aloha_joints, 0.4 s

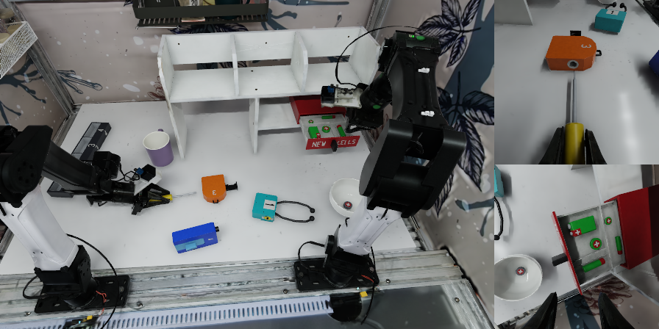R joints -21 86 93 -80 -15 -94, 301 -376 237, 34 15 -93, 92 -26 30, 41. L joints -4 101 31 1 59 66, 257 141 20, 12 -87 -49, -99 -14 1, 19. Camera -227 -69 712, 65 -5 -76, -8 -100 -1
[-0.073, 1.757, 0.541, 0.011, 1.038, 1.158, 0.19, -0.364, 1.508, 1.615, -1.396, -0.261, -1.644, 0.41]

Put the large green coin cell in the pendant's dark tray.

[-0.073, 1.757, 0.541, 0.011, 1.038, 1.158, 0.00, -0.261, 1.677, 1.738, -1.367, -0.255, -1.663, 0.42]
